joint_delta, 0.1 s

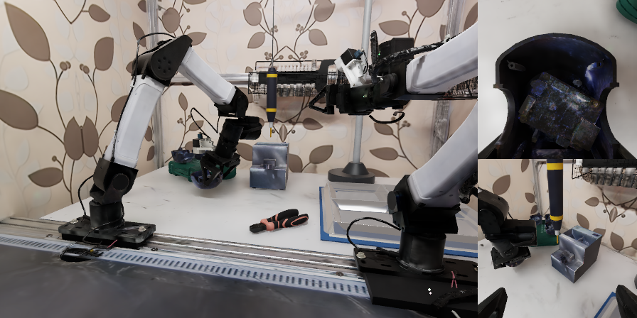R joints 11 46 34 2 -34 -5, 274 -155 289, 69 71 -14, 72 -69 -2, 97. L joints -34 114 82 -63 -24 -106, 332 167 63, 17 37 -91, 95 -32 5, 76. Camera -508 -114 287, 96 23 -18, 24 -97 0

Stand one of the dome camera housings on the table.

L495530483508502488486
